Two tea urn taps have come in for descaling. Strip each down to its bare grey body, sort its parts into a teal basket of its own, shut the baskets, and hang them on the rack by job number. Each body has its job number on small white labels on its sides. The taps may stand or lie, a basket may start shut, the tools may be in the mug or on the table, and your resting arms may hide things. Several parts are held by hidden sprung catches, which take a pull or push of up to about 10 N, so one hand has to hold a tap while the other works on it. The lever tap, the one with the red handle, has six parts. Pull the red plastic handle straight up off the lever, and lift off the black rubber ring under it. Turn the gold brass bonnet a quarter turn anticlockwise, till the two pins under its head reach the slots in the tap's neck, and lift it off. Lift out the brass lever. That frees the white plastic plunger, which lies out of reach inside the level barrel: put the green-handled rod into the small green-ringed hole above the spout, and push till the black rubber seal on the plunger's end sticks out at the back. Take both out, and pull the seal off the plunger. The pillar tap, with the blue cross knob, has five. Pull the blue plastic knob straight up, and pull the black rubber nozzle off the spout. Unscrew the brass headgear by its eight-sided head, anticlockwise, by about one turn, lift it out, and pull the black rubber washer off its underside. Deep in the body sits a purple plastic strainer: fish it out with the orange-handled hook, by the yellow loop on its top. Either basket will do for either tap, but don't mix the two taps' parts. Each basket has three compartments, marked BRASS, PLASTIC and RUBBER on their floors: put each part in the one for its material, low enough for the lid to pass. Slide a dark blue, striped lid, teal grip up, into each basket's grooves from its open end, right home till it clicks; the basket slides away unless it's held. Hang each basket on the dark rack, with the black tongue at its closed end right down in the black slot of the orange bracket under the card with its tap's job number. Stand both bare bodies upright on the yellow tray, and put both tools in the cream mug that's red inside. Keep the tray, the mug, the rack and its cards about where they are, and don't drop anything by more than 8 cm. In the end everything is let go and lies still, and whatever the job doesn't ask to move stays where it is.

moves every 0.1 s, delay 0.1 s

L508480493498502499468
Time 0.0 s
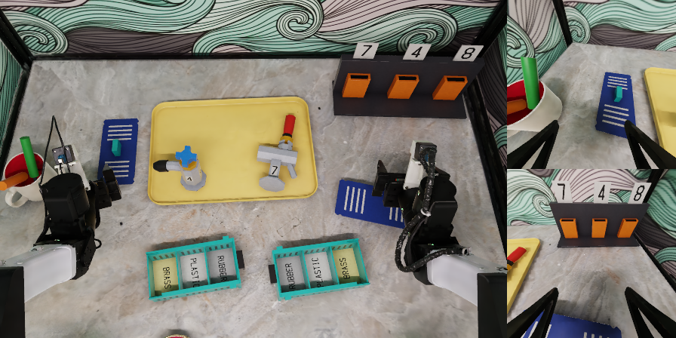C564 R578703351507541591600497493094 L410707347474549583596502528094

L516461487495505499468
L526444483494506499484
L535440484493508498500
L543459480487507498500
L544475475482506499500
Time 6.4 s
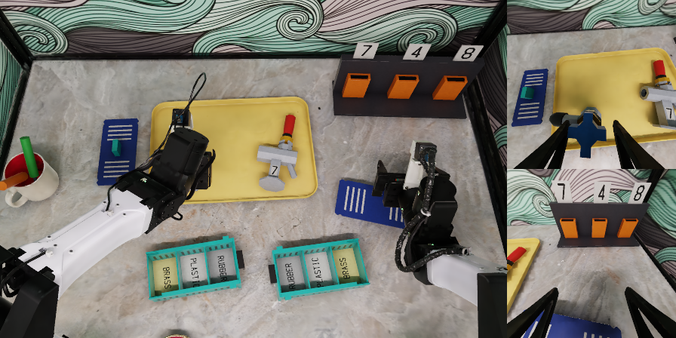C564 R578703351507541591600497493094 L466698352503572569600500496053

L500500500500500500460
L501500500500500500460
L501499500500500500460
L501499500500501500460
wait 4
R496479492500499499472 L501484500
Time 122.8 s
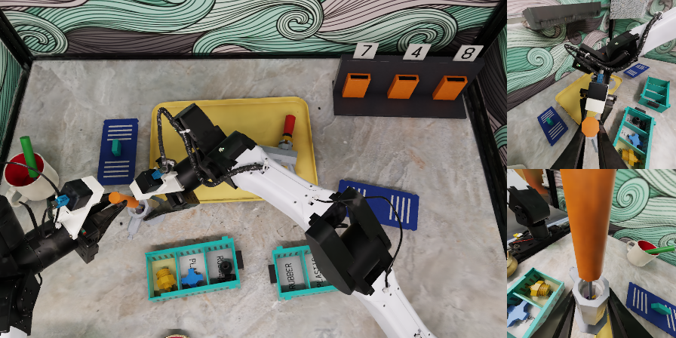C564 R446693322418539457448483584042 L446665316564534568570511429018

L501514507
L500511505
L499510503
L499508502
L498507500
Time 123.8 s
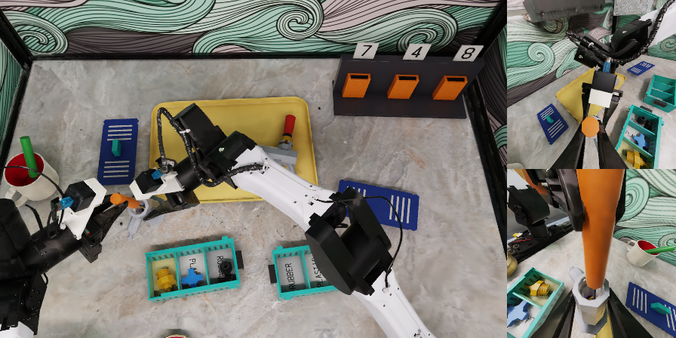C564 R446693322418539458448483584042 L444670318563534570571510431018

L501506495
L501506495
L501506496
L501506496
L501506496
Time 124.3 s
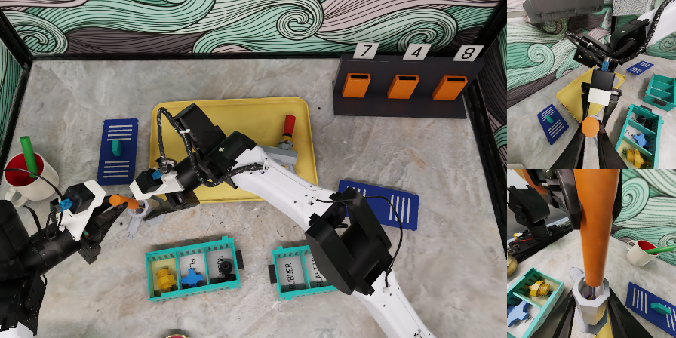C564 R446693322418539458448483584042 L444670317564533570571511430018

L501506497
L501505497
L501505498497500499490
L501504498
L501503499
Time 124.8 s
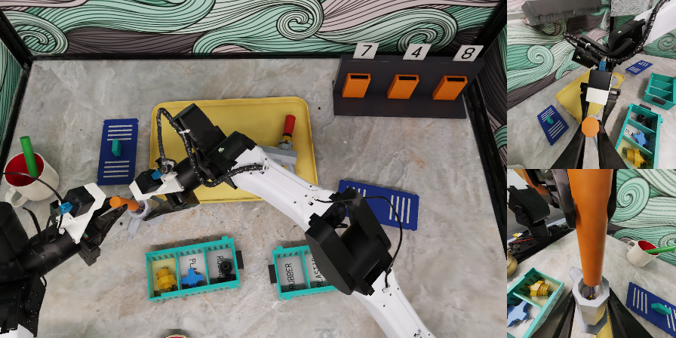C564 R446693322418539458448483584042 L445670316564533569570512429018

L501503499
L500502499
L500502499
L500502499
L501502499
hold
hold
L499502500
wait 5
L499498499
L499493498
L499489496
L499484496
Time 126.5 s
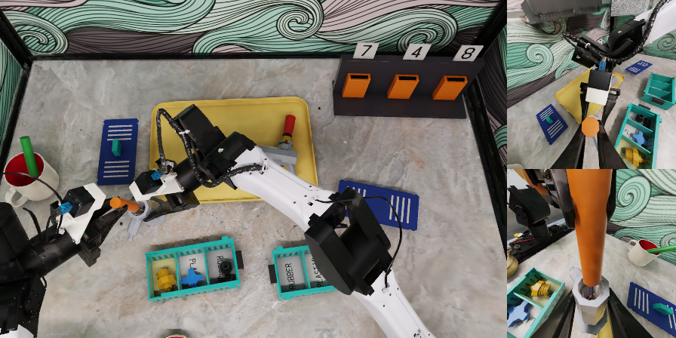C564 R446693321419539457448484584042 L444670316564534569570511430018

R500498502 L500482496
R501499504 L500479497
R501500506 L500477497503501501490
R501502507502503499490 L501474497504502501490
R502503508502503499490 L501473497505502501490
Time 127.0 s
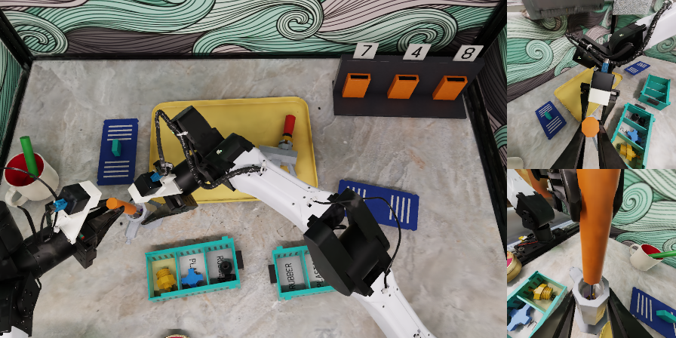C564 R446692319419537454446484583042 L444668315563536568571507430018

R502503507502503499490 L502473497505502501490
R502504507501503498490 L501469495505503501490
R503506507501503497490 L501462492505503500490
R504507508501504496490 L501456491506503500490
R505510511501506494490 L502452490508504500490
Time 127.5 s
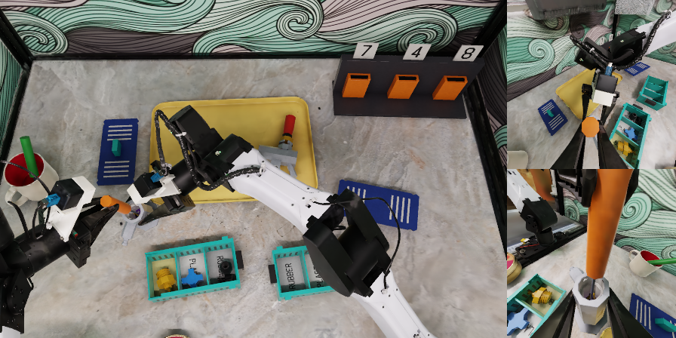C564 R445690318419532452444481581042 L442664314562539568573505431018

R507513514501507492490 L502448489509505500490
R508517516501508491490 L503444489511505500490
R509523517500509489490 L506451490512506500490
R509530518499510487490 L508457492513507500490
R510535518498510486490 L510461493514508500490
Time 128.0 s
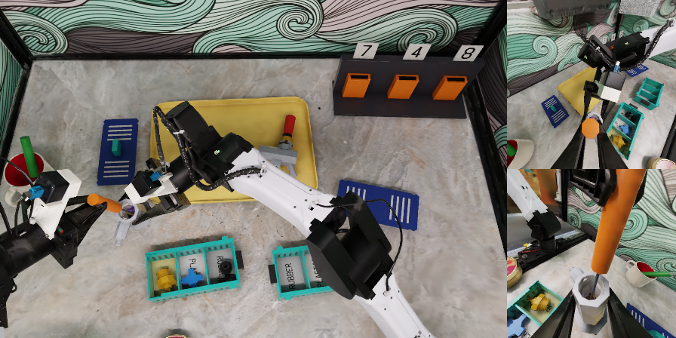C564 R444684316418528449443475578042 L440658312560543568575502434018

R510536519498510486490 L510462494514508500490
R509536519498511486490 L510462495514508499490
R509536519499511486490 L510463495514507499490
R509536519499511485490 L510463495514507499490
R510536519499511485490 L510463495514507499490
R510536519499511485490 L511459493514507500490
R510536519498511485490 L512455492514506501490
R510536519499511485490 L512451490514505502490
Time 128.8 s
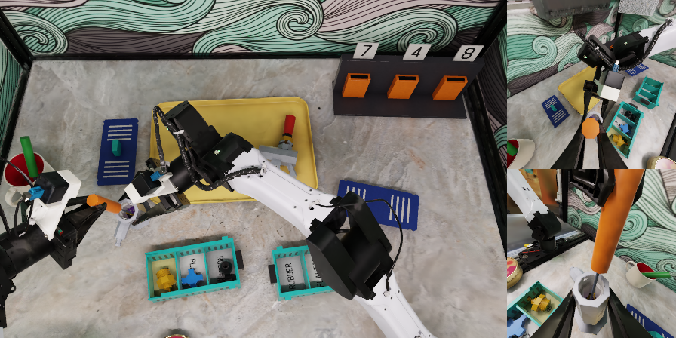C564 R444683316418527449443475578042 L440658312560543568574502433018

R509537520499511485490 L512448490514505502490
R509540521499512484490 L512447489514504502490
R510543522499512484490 L513447488514504502490
R510547523498513483490 L513447487515504502490
R510549524498513482490 L513446487515504502490
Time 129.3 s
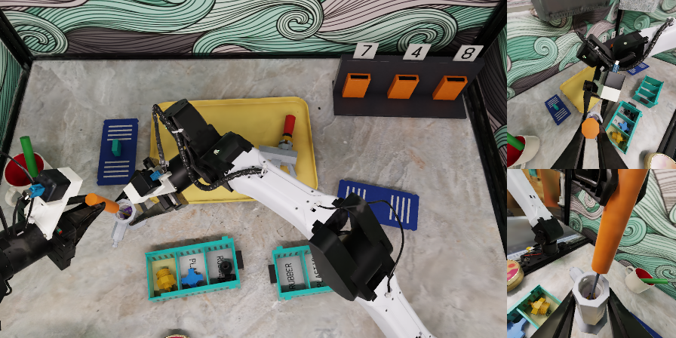C564 R443679315419525447442473577042 L441654311557546568575505434018

R511552525498514481490 L513445486515503501490
R511554526497515480490 L514444485515503501490
R511556527497515480490 L514443485515503501490
R510547518496511483490 L512453487512503502490
R506538506494506487490 L508460492511502503490
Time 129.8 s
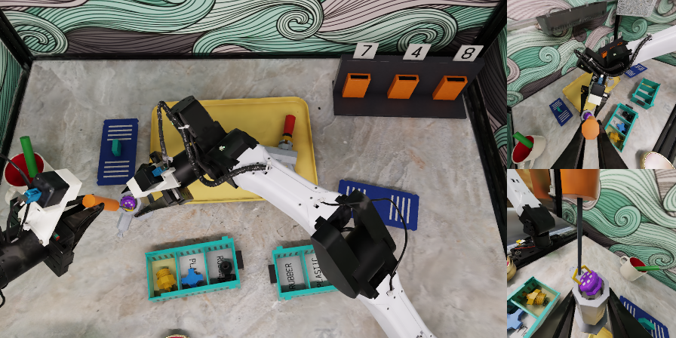C564 R445685322416532457448473581042 L444644306556544570574509434018

R501525490493500491490 L503465498511499504490
R498506485495497497490 L502466500512498505490
R495493485497496501490 L501464501513498506490
R495488488499496503490 L501461502513498506490
R497488492499497503490 L500460503514497506490
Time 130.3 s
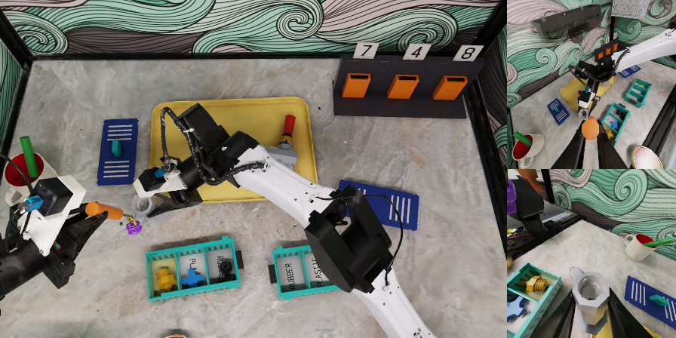C564 R447696324418541460450484585042 L447640302556547568574510433017

R499488496500498503490 L499465505513497504490
R500488499500498503490 L497471507513498503490
R500488499500498503490 L496473508513498502490
R500489500500499503490 L497472508514499502490
R499490500501499503490 L498471509514500502490
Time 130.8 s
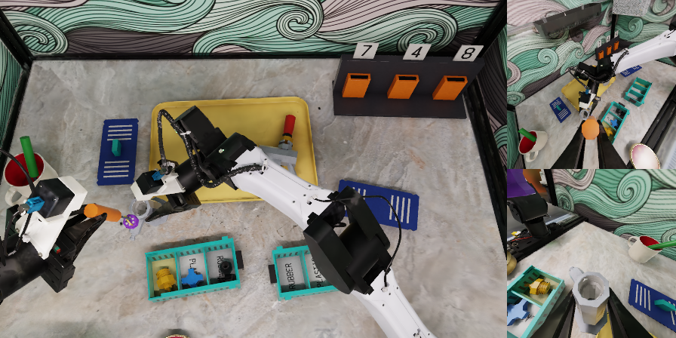C564 R447695322419540458449485585042 L448638300554549569574511434017

R499492500 L499471509515500502490
R499493501 L499473508514500502490
R499493501 L499478508512500502490
R499494502 L499483506509500502490
R499494501 L500488505507500501490
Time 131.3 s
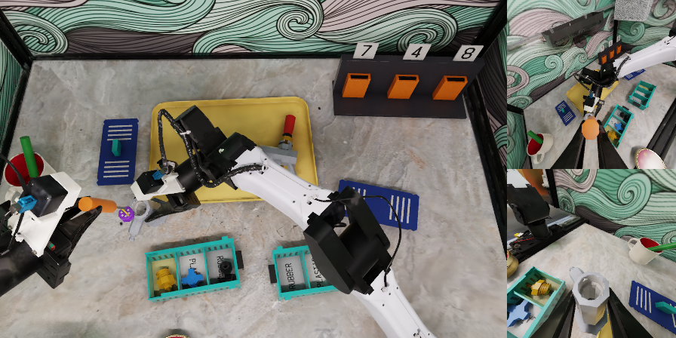C564 R447695322419539457448485584042 L447633302553544573575517436018

R499494501 L500494503504500501490
R500494501 L500498502
R500495501
R500497501 L501502500
L501502499
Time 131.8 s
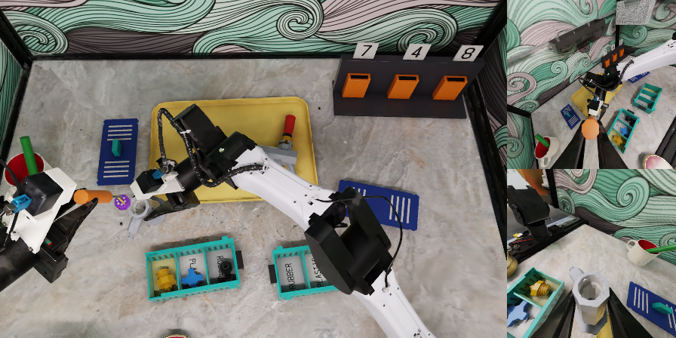C564 R447693322418539457448484584042 L447630303552541575575521437018

L501502499
L501502499
hold
hold
hold
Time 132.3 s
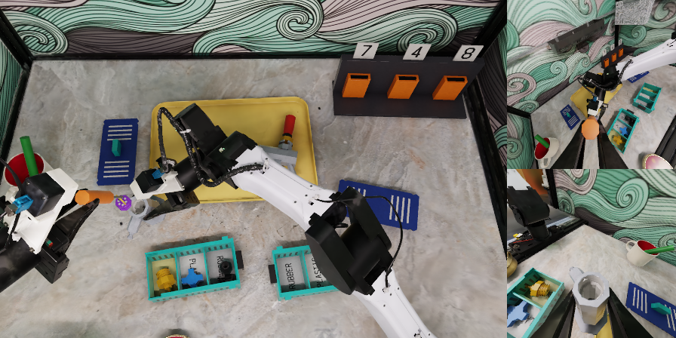C564 R446693322418538458449483584042 L447630303552541575574521437018

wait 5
R503501515499506501490
R507501530498512502490
R508502533497514502490
R512502543495518501490
R511501548496520501490
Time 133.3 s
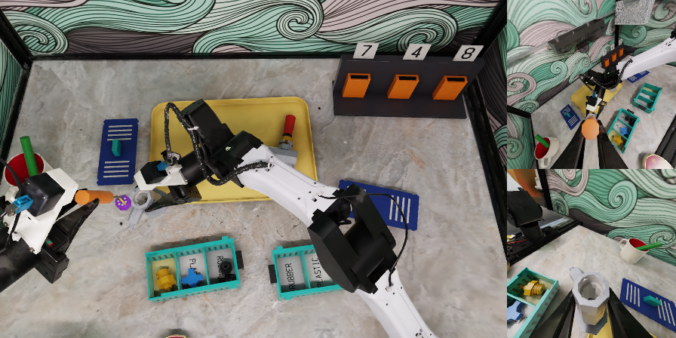C564 R448692327414535463455483588042 L447630303552541575575521437018

R508500542497519501490
R509501545497521501490 L505509509498499500490
R509502548496522501490 L510516518497497500490
R508501545497521501490 L510516522497496500490
R510502549497522501490 L509516525499493500490
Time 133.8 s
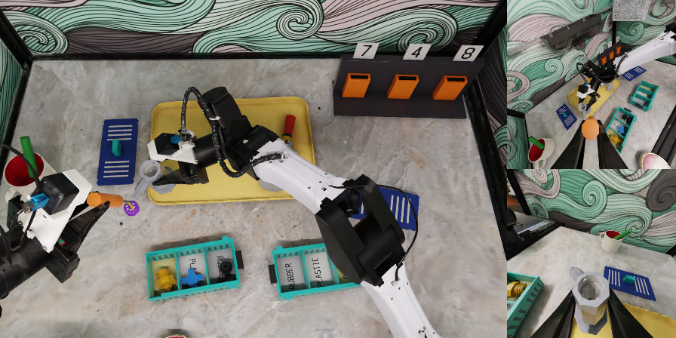C564 R451691341408531478473487595042 L450635304554544572573519434018

R511506552496524501490 L509516527500491499490
R510510547496522500490 L509514522501492499490
R511514550495523500490 L509515520501491499490
R512519554495524500490 L510515519501490499490
R510521550495523500490 L510514516502491498490
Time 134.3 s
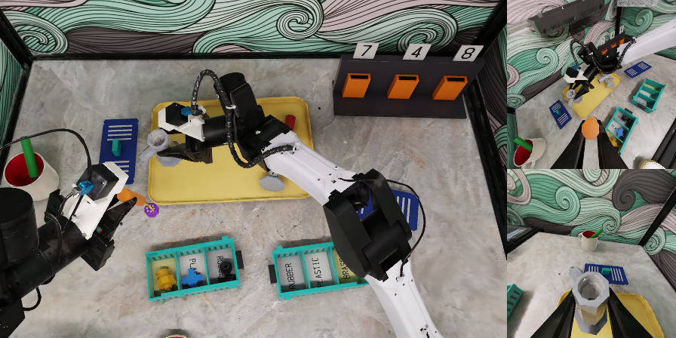C564 R454687355404528496493489599042 L456646309550550571576515436018

R511526555495524501490 L510516514501490498490
R512529558495525501490 L511517512501489498490
R510528554496523501490 L510513509502491498490
R512530556496525501490 L509515507501490498490
R513530557496526502490 L509517505501489498490
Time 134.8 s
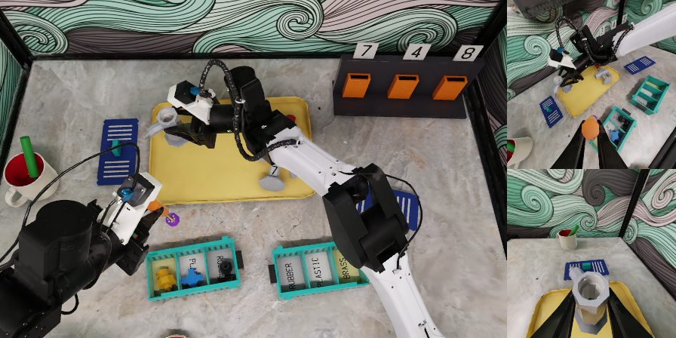C564 R456690370405527515514494599042 L462657309546554570578513439018

R512528552496524502490 L509514503501491497490
R513534549496524502490 L509517498500490497490
R514540547497524502490 L510519494500489497490
R512535539498520502490 L508513496501490498490
R510534530499515502490 L504513491500489498490
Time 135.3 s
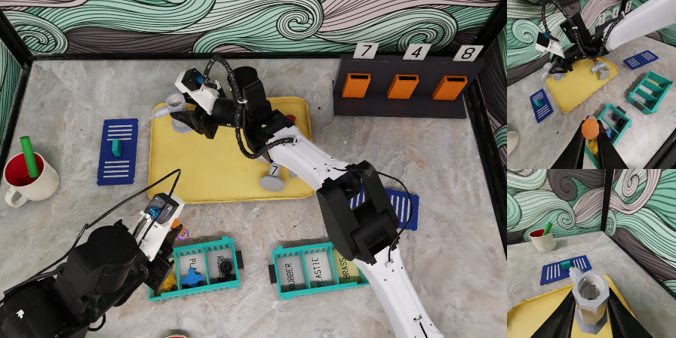C564 R458697382409527532533500594042 L469668305543558569580511441018

R509530523501512501490 L502511487500487497490
R508521521502510502490 L501509489500489498490
R508523519503509501490 L495506497501490499490
R508528517502509501490 L490500506502490500490
R508528517502509501490 L490500507502492501490
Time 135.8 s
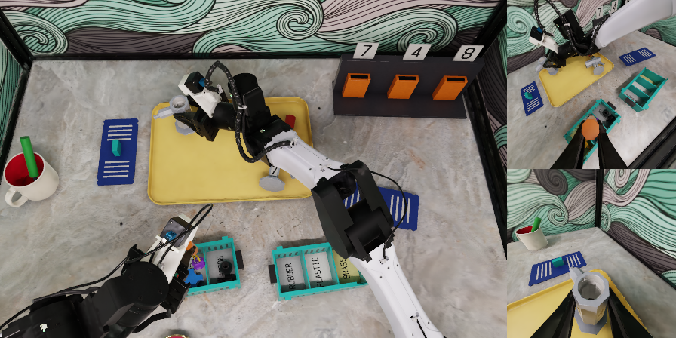C564 R459702385411527536537501593042 L473673299540558570584508446018

R508526516502508501490 L492500506502494501490
R508523515501508500490 L493500505501495501490
R508520515501508500490 L493500505501496502490
R508519515501508500525 L495500504501497502490
R509519515501508500525 L497500502
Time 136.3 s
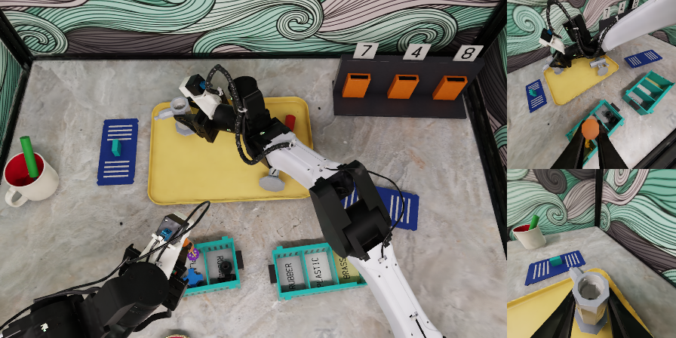C564 R459704385411526536538500593042 L471673300537558573586508450018

R508518513501507500523 L498500501
R507517510499506499500
R505516505498504499500
R502514501497502498500
R502514500497501498500
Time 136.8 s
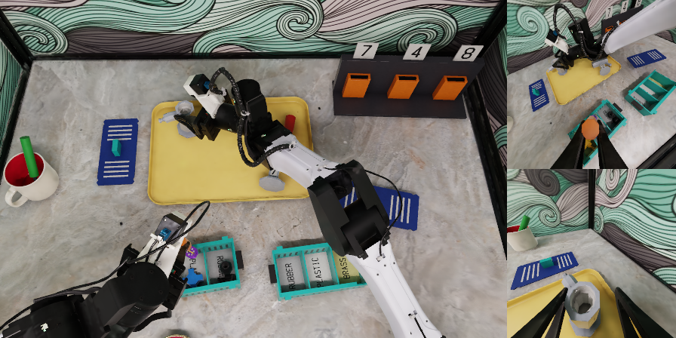C564 R460705389412522542543498590066 L470673300535558574587510451018

R502513499497501497500
R502513499497501497500
R511508495497501497500
R517503491497500497500
R522499488497500497500
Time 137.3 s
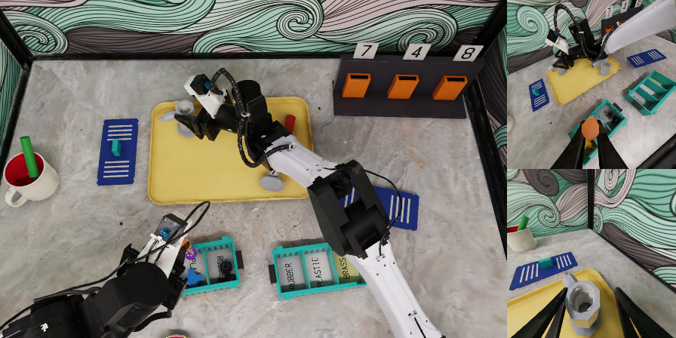C564 R461709388413524543544500590066 L470673300535558574587510451018

R515476492
R508446495508498504500
R503432495510497506500
R503437493510496506500
R503443494509496506500
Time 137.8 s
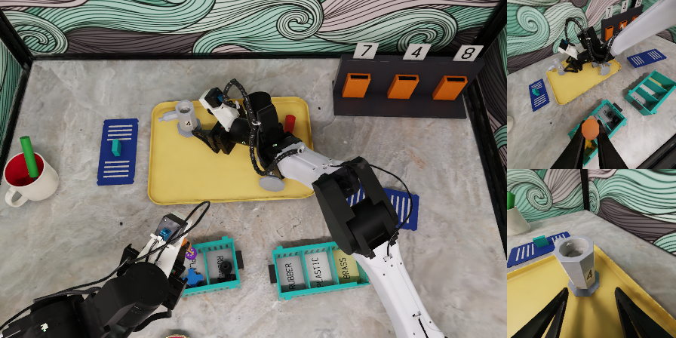C564 R469717385416534543547505588066 L470673300535558574587510451018

R503449494509496506500
R502451493509496505500
R501449492509495506500
R499446493510495506500
R497445495510495506500
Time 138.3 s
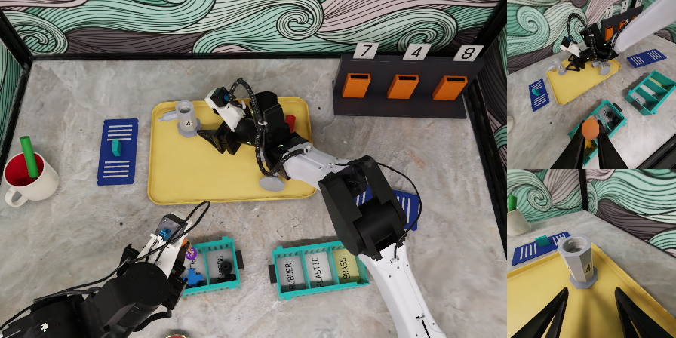C564 R473716384417535544548505587066 L470673300535558574587510451018

R496447495510494506500
R495450495510494506500
R494452494509494506500
R494453494509494506500
R494453494509494506500
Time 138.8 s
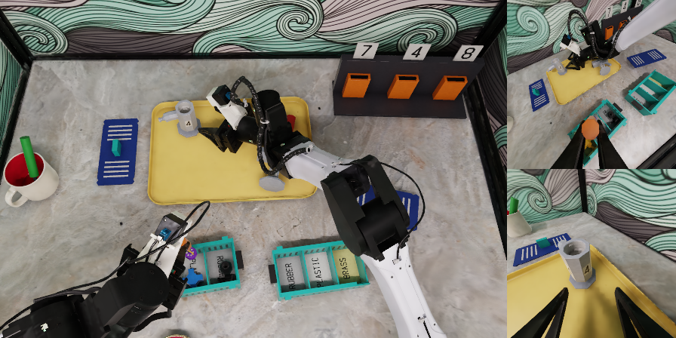C564 R473714384417534544548504587066 L470673300535558574587510451018

R494455496509495506500
R495464497507496505500
R497480498504498503500
R499497499
R501508499
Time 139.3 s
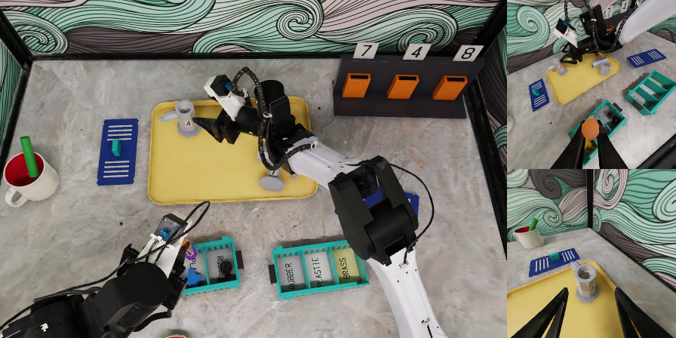C564 R471700384413524543544499590066 L470673300535558574587510451018

R501510500
R501509500
R501507501
R501506501
R501506501
R500506500
R501506501
R501506501
R501506501
R500506501
R500505501
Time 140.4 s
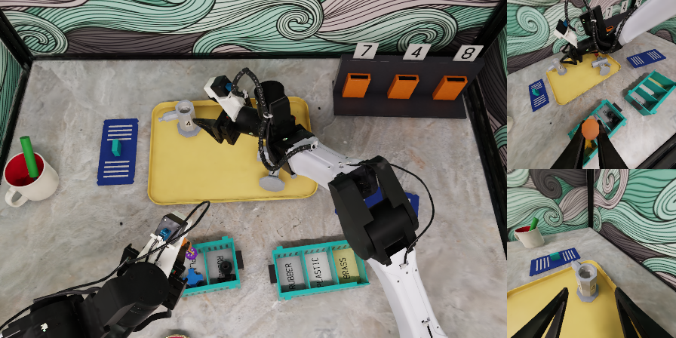C564 R471701383413524542544500590066 L470672300536558574587509451018

R500505501
R500504501
R500504501
R500504501
R500503501
hold
